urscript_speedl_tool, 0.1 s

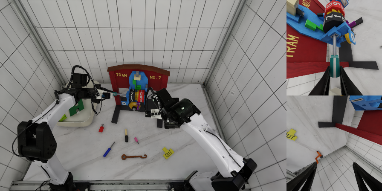R 138 601 402, 19 78 60, -3 -60 80, 86. L -189 654 565, 76 50 42, -8 70 -71, 22. Camera 880, 0 76 64, 100 0 0

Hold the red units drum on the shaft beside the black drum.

speedl(in_tool([-0.086, -0.048, 0.123, 0.20, -0.25, -0.19]), a=5) # right
rq_move(17) # right
speedl(in_tool([0.000, 0.000, 0.000, 0.00, 0.00, 0.00]), a=5) # left
rq_move(255) # left
